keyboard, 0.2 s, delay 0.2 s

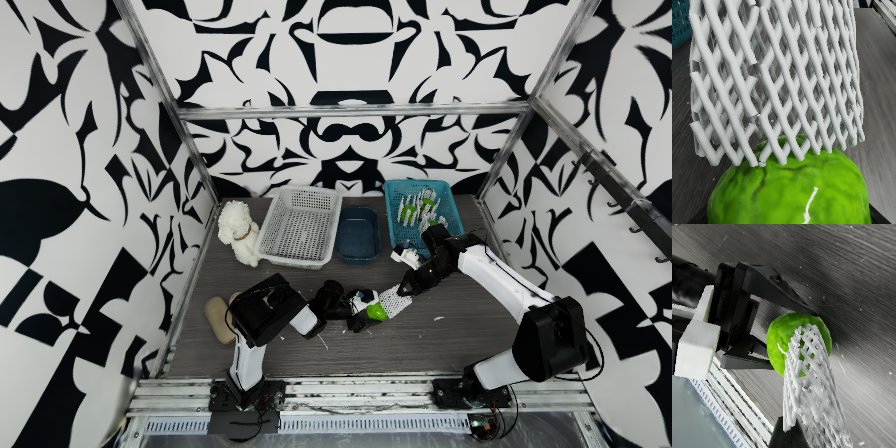R 185 760 362, -58 81 -11, 69 56 46, 3. L 119 866 350, 93 35 13, 15 0 -99, 67. Camera 907, 0 78 63, 100 0 0

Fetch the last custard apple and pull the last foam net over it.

R> a1 w2 k4 e6 l1 x3 L> x11
